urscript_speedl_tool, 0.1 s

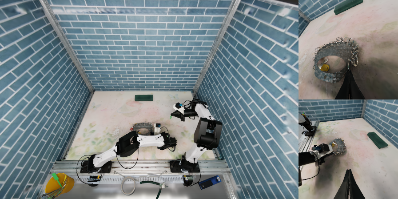R 186 716 454, -86 47 18, 21 1 98, 2. L 29 861 368, -36 58 73, 91 37 15, 2. Camera 894, 1 76 65, 100 -1 0

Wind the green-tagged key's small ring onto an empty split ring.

speedl(in_tool([0.000, 0.000, 0.000, 0.00, 0.00, 0.00]), a=5) # right
rq_move(254) # right
speedl(in_tool([0.046, -0.031, -0.033, -0.24, -0.17, -0.18]), a=5) # left
rq_move(255) # left
